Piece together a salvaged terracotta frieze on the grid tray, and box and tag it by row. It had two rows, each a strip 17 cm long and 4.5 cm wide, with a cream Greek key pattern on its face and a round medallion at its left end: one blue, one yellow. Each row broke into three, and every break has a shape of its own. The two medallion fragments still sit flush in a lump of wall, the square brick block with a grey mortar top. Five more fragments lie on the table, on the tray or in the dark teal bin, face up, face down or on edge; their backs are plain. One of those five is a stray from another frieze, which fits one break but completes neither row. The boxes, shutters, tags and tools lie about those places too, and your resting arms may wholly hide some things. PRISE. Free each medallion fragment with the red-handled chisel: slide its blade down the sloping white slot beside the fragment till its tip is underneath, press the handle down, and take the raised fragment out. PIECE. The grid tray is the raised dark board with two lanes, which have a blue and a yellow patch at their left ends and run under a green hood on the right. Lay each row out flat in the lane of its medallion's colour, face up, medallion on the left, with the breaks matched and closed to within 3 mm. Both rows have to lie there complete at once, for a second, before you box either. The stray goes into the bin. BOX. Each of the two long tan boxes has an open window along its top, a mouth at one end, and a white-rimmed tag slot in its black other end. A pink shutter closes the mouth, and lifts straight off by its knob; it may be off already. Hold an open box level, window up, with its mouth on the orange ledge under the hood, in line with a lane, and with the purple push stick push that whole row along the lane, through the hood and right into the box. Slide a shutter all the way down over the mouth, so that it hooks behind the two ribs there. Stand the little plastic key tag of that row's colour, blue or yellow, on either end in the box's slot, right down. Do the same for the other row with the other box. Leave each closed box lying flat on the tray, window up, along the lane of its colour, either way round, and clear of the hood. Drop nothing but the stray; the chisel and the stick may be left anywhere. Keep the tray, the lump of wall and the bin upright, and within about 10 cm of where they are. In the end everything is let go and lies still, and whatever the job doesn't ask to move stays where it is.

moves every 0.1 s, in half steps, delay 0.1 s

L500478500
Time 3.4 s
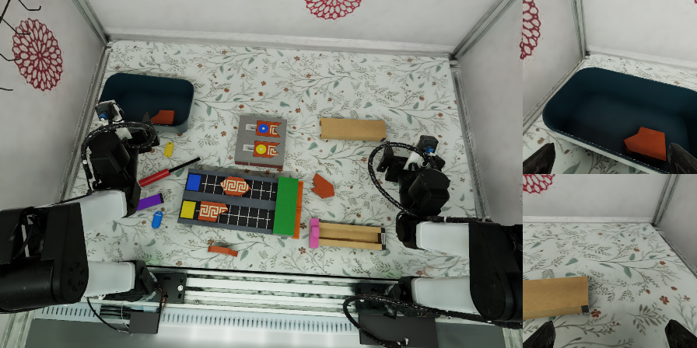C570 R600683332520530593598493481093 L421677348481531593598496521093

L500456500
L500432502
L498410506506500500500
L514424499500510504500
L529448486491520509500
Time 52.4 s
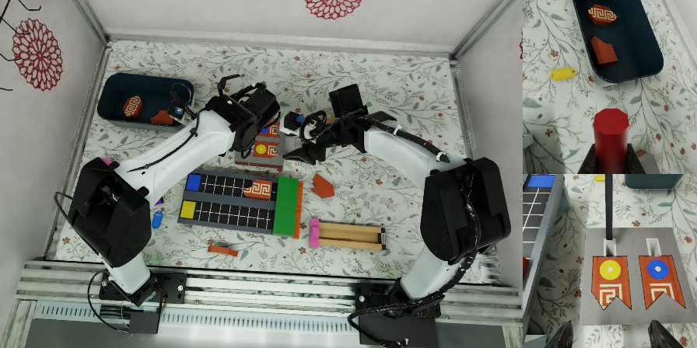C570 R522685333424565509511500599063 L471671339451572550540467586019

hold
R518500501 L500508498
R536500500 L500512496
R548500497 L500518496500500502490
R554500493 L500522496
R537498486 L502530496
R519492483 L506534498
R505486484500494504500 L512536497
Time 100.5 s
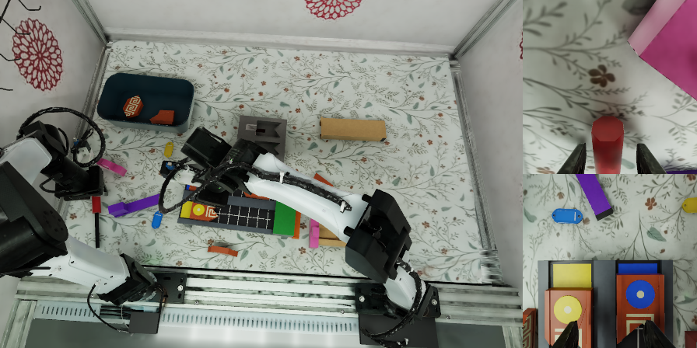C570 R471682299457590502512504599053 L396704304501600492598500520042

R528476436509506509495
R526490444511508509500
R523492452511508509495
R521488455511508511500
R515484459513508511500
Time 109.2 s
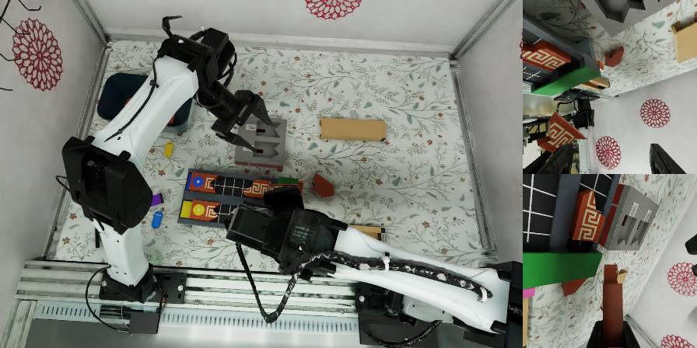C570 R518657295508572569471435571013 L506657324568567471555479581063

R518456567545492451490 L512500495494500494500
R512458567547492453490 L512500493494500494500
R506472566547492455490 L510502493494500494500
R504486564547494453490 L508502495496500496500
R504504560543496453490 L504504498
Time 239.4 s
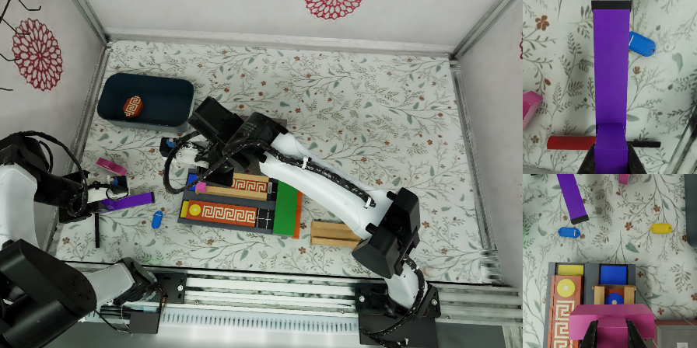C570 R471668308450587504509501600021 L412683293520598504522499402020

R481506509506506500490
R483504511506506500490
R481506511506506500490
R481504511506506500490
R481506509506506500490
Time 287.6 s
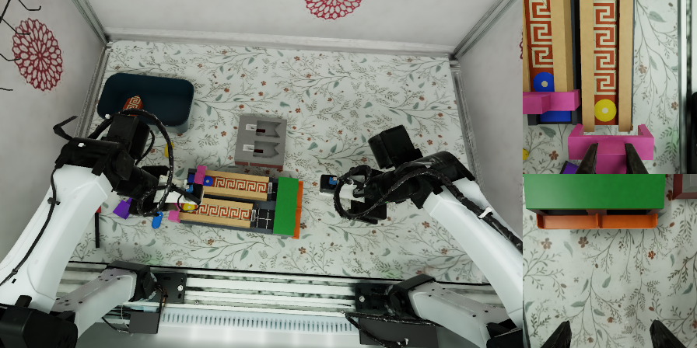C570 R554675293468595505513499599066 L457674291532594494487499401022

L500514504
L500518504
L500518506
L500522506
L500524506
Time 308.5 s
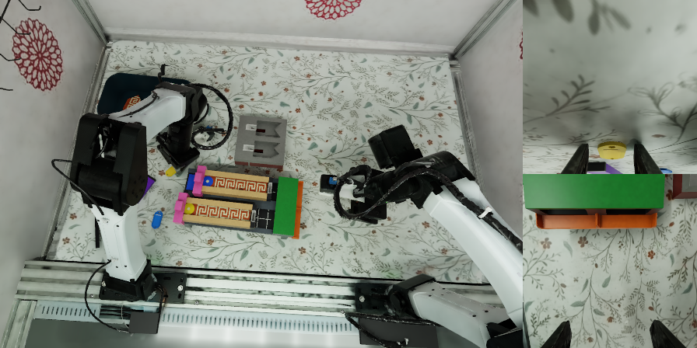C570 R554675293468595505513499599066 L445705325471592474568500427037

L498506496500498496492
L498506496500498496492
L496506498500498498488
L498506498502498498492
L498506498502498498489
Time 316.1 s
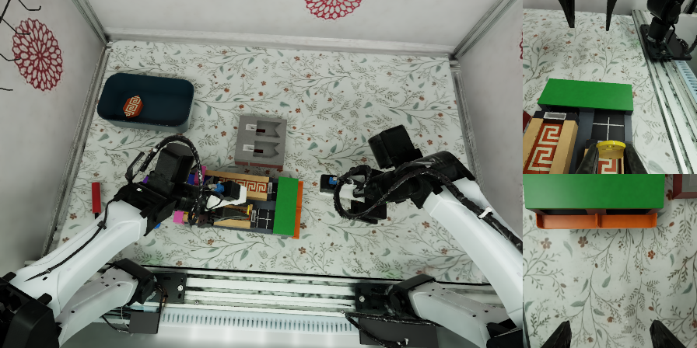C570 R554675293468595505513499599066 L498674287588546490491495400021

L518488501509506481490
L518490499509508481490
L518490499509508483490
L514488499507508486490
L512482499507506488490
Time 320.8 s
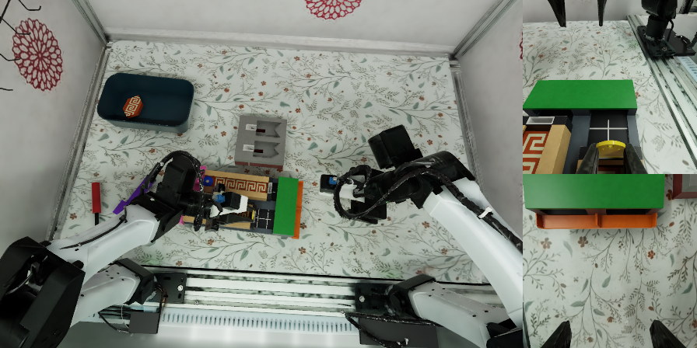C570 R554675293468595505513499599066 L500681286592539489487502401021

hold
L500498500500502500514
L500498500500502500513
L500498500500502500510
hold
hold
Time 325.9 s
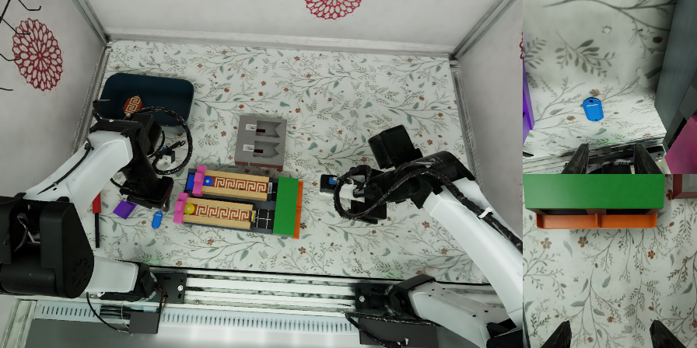C570 R554675293468595505513499599066 L441692293502595468597490477037

L473532482491492519500
L477528479491492517500
L476524477491492515500
L478524473489492515500
L478520473489494513500
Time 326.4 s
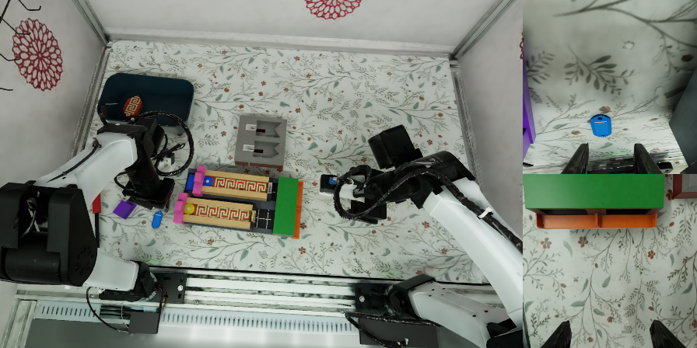C570 R554675293468595505513499599066 L440697293499595468598494479037

L478520473489494513500
L478522473487494513500
L478520471487494513500
L480516471487494513500
L480510471489494513500
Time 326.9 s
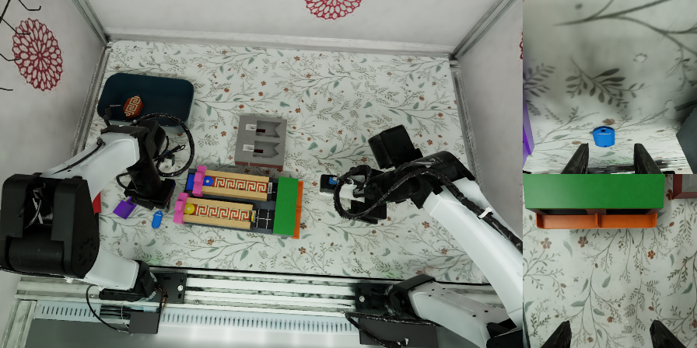C570 R554675293468595505513499599066 L439700294498595467598495480037

L482506471489496513500
L482506469489496511500
L482504467489496511500
L482504467489496511500
L484502473489496509500
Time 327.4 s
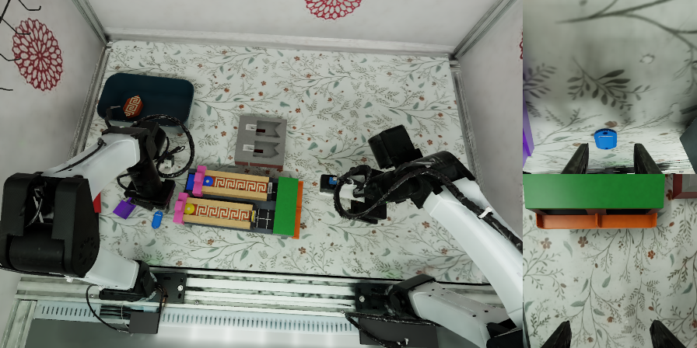C570 R554675293468595505513499599066 L438701292497594466598497481037

L489498481492498507500
L493498486494498504500
L497498488
L499498492
L502498496
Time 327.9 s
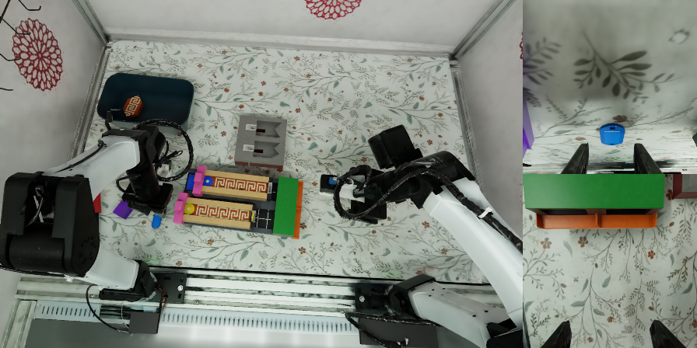C570 R554675293468595505513499599066 L437701290494593463598499482037

hold
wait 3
L502510502
L504520500500502500500
L504528502
L504534506
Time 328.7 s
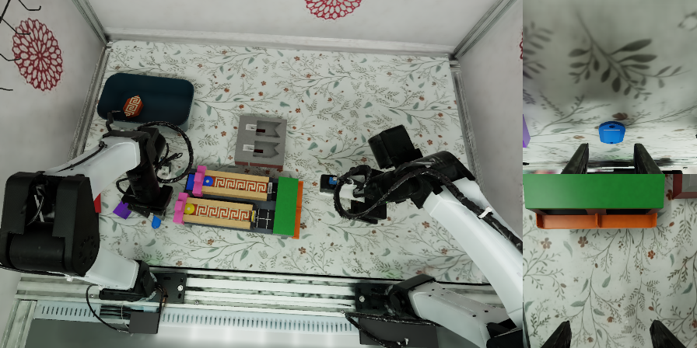C570 R554675293468595505513499599066 L437702289494592461598499482037

L503528512
L503518516
L503510516506502500500
L503508514
L503506512
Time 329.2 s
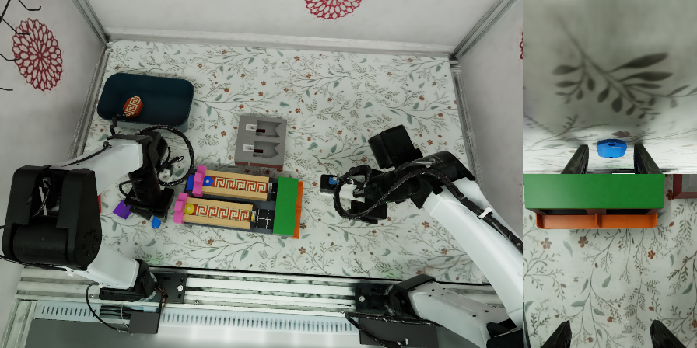C570 R554675293468595505513499599066 L437705288494592461598499483037

L503506512
L503506512504502500492
L503506512504500500492
L503506510504500500488
L503506510504500500492
L503506510504500500489
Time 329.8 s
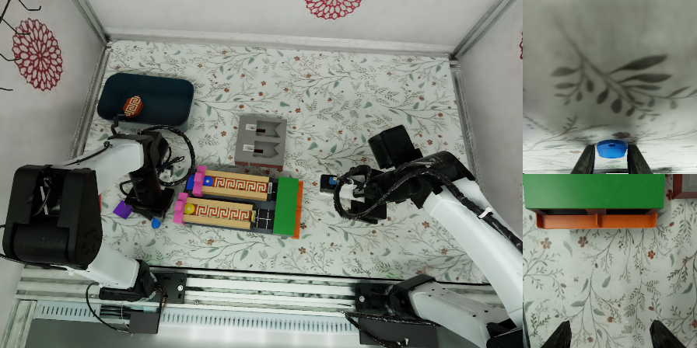C570 R554675293468595505513499599066 L437705288493592461598500482023

L503506508504500500493
L501506508504498500487
L501506508504498500487
L501506508504498500488
L500506506
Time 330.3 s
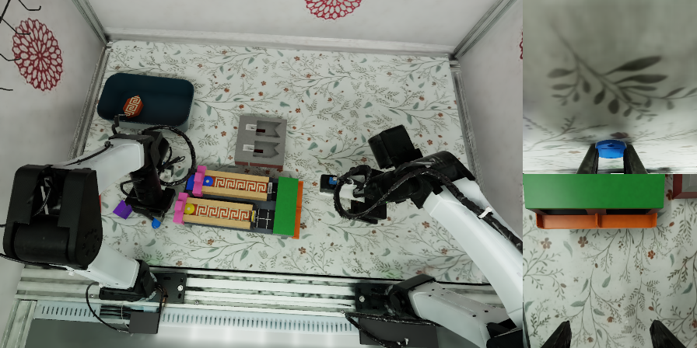C570 R554675293468595505513499599066 L437705289493592461598500482021

L501506508
L501506508
L500496506
L501486508
L501476508
L500466506
L500468506
L500470498
L500474494
L499476492
L499478492
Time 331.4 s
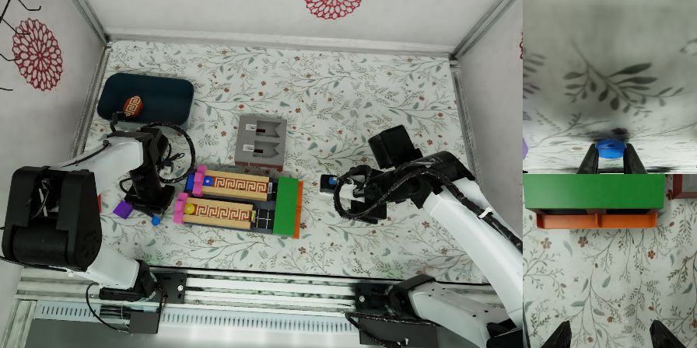C570 R554675293468595505513499599066 L437704290493592462598500482021

L500478494
L500480496
L500488496
L500494496
hold
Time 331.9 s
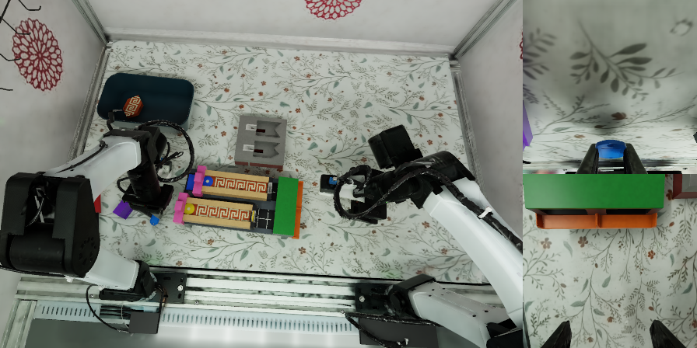C570 R554675293468595505513499599066 L437701289493592462598500482021

hold
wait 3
L500494502
L500486502
L502474502502502498490
L504466502
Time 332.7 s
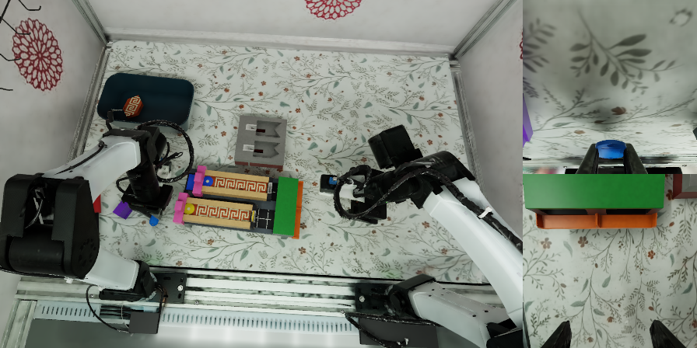C570 R554675293468595505513499599066 L437699290493593463598500482021

L516436501505508492490
L528408500509514485490
L544382501514522475490
L554370499514528471490
L552384493516530469490
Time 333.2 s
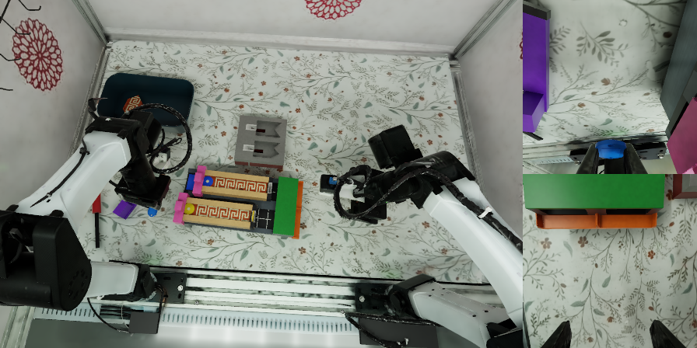C570 R554675293468595505513499599066 L442681293499597476597495475021

L548402491518528471490
L543422489522526471490
L544430497528526470490
L555440506528532466490
L565448514524536464490
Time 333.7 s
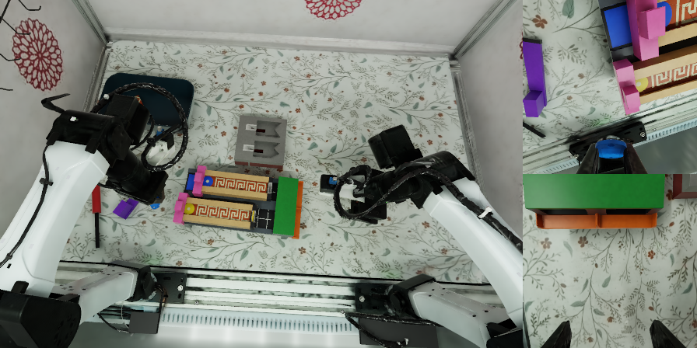C570 R554675293468595505513499599066 L450663292513599491590484460021

L580460521516542463490
L590468526510546463490
L590474528514544463490
L584480529519542461490
L580480529527538458490
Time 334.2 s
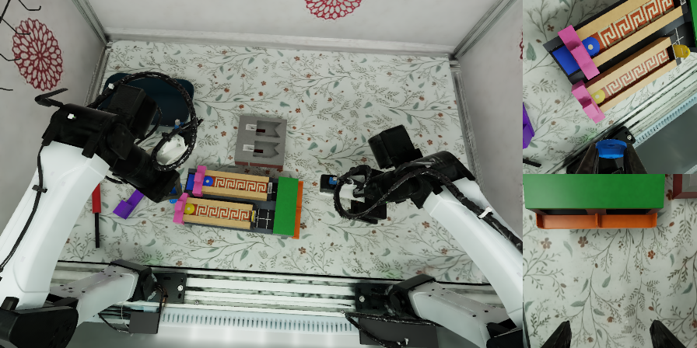C570 R554675293468595505513499599066 L463657293530595491575471440021

L582476533533538456490
L584474533537538454490
L584476533537540454490
L584476533537538454490
L586474534539540453490
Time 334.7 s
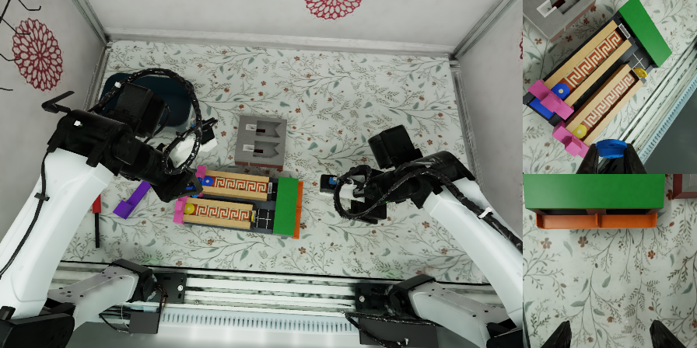C570 R554675293468595505513499599066 L474653295549587497555466423021

L586472532539540451490
L588468532541540451490
L588468532541540449490
L588468532543540449490
L586482532543538449490
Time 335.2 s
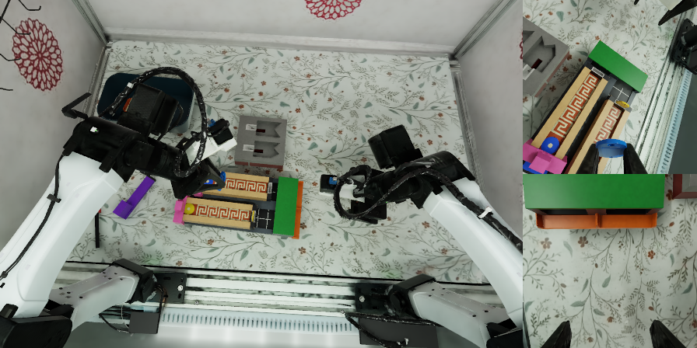C570 R554675293468595505513499599066 L487651298567574498531469410021

L584496531543538451490
L578516529539534453490
L572524531539532455490
L566530532537530459490
L562530532538528461490
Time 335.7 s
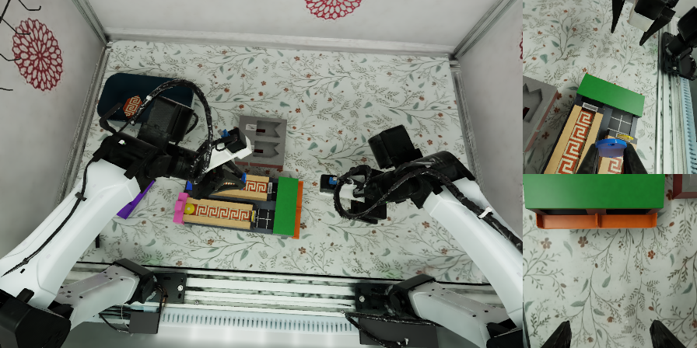C570 R554675293468595505513499599066 L497658299579560495512476404021

L558526530536526464490
L556524526536524464490
L552520525534522466490
L547520521532522468490
L543514519530520470490
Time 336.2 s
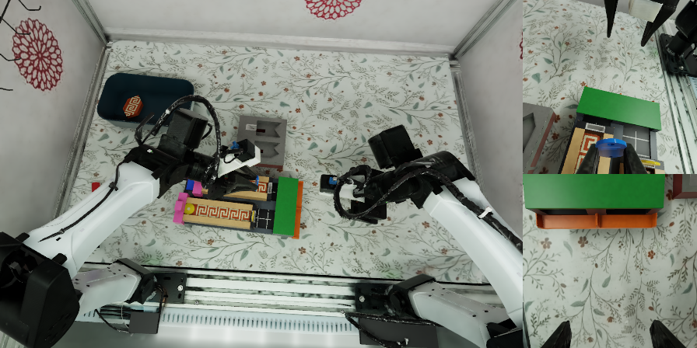C570 R554675293468595505513499599066 L503667301585552492501483401021

L539510517528520472490
L533504512526516474490
L529500510525516476490
L524502506523514478490
L524504506521514481490
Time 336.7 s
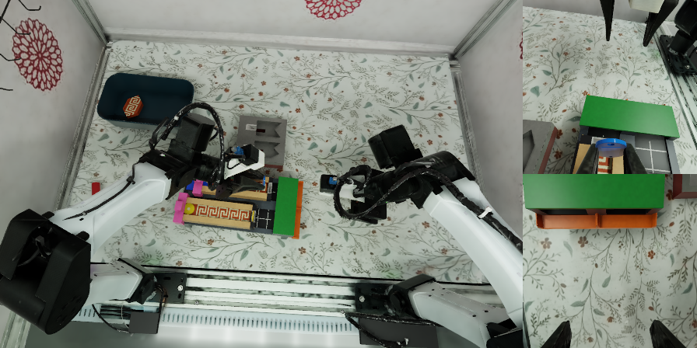C570 R554675293468595505513499599066 L507672303589546491495490401021

L520502505517512483490
L520502503517512483490
L518504503517512483490
L518506503517512485490
L516502501515512485490
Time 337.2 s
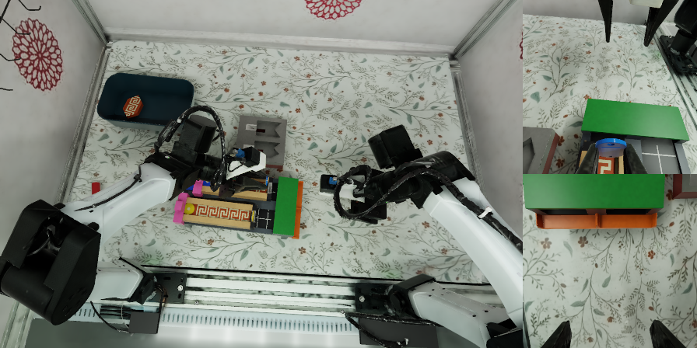C570 R554675293468595505513499599066 L508674304590543490493493401021

L514496501515510487490
L514492499515510487490
L512494499513510487490
L512494499513510487490
L510494501511508489490
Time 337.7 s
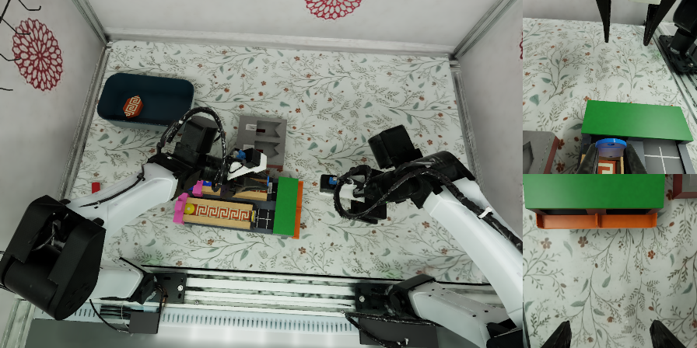C570 R554675293468595505513499599066 L509675304590542490491495401021

L508494503509504491490
L506492504508502493490
L504494504506502496490
L502496504
hold
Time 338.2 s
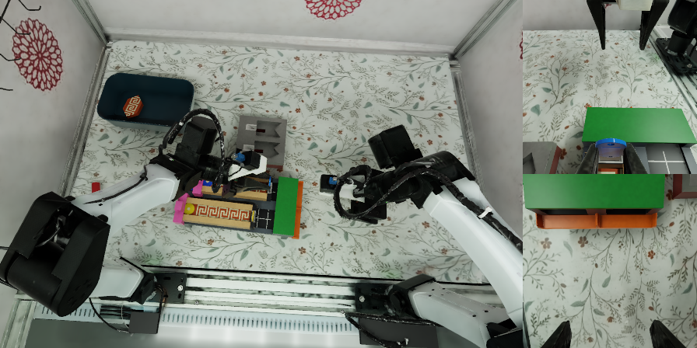C570 R554675293468595505513499599066 L510674304592538489488500401021

hold
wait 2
L500506502502500504490
L502512502502500506490
L502520502505500510490
L502524504505500512490
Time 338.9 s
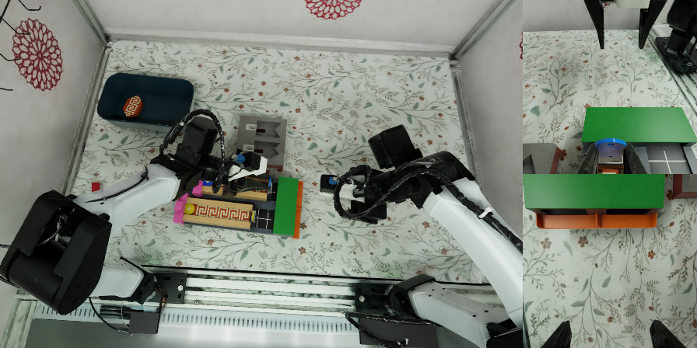C570 R554675293468595505513499599066 L510675303591538488486501401021

L500518506505498510490
L501512510505496508490
L499510510505496508490
L501512508502496506490
L499514508502496506490
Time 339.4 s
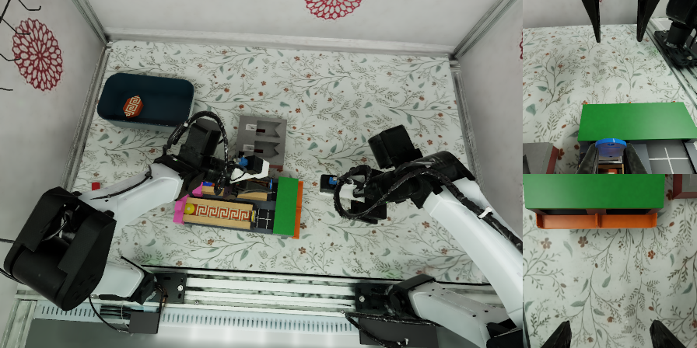C570 R554675293468595505513499599066 L511677303590541487485502401021

L499516508502496506490
L499518508502496506490
L499520508502496506490
L500522506502496504490
L500524506504496504490
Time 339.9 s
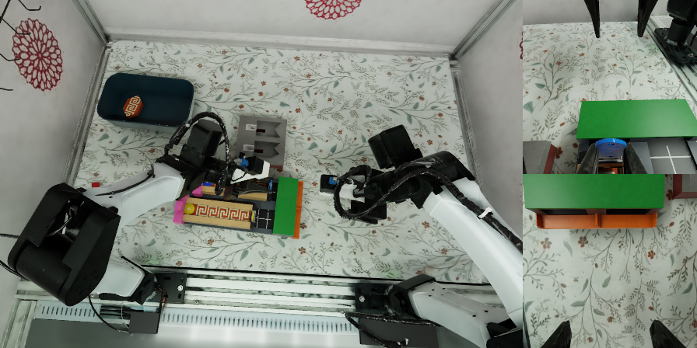C570 R554675293468595505513499599066 L511679303590541487485501401021

L498522504502496504490
L498518502502496504490
L498514502502496504490
L498512502502496506490
L498512502500496506490
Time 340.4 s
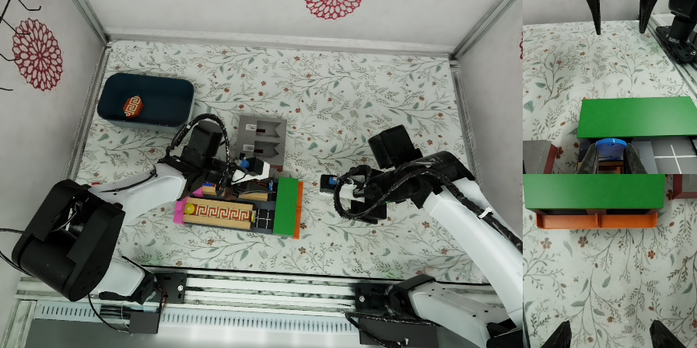C570 R554675293468595505513499599066 L511680304590541487485502401021

L498512502500496506490
L496510502
L496508500
L498506500
hold
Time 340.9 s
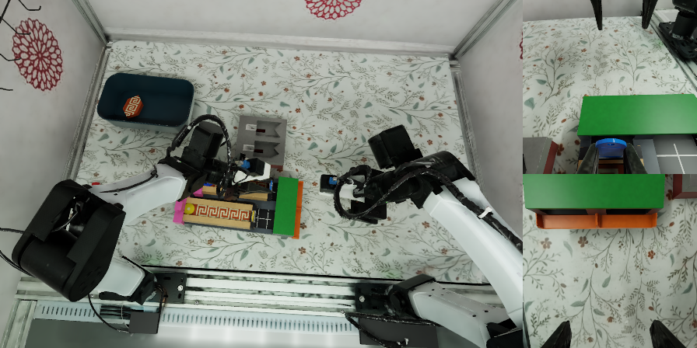C570 R554675293468595505513499599066 L511681304590543489486503401021

hold
hold
hold
L498500498500500500514
L498500498498500500513
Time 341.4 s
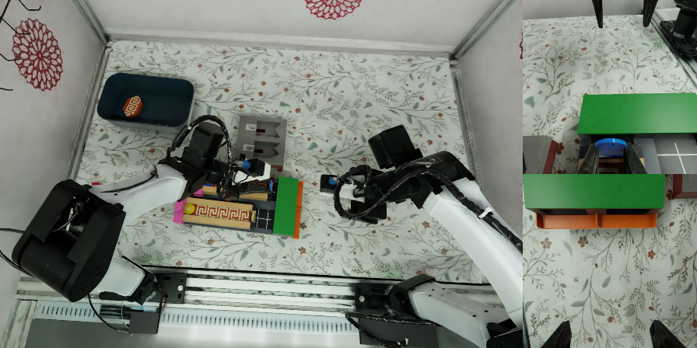C570 R554675293468595505513499599066 L511682304589543489486503401022

L498500500500500500510
L500498500
hold
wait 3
L488486505
L478476507500498500500
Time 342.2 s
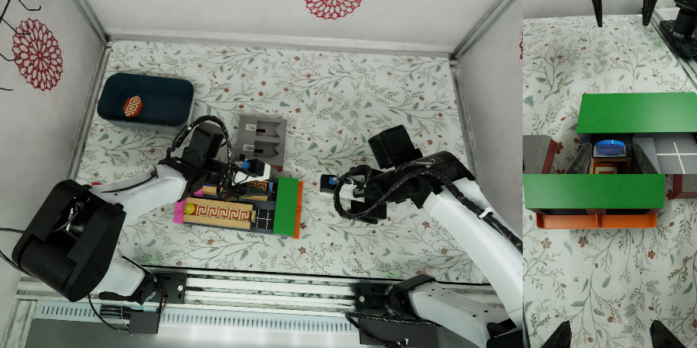C570 R554675293468595505513499599066 L510682303589544489486502401033

L470464506
L468448508
L464440508504502494500
L460440505504504494500
L452446501502506494500
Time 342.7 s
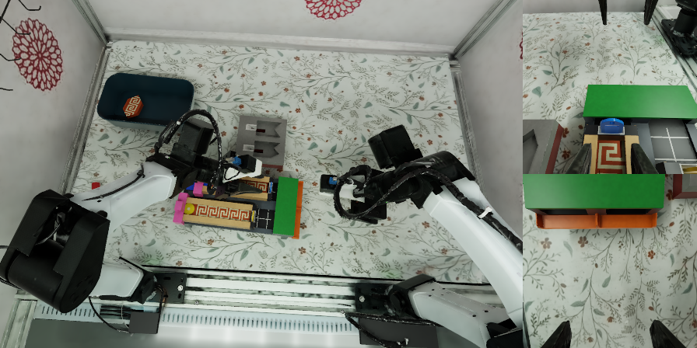C570 R554675293468595505513499599066 L504678305589546491489501401033

L450452495502508494500
L449456491502508494500
L451458487500508494500
L455460485499508492500
L457458487501508492500
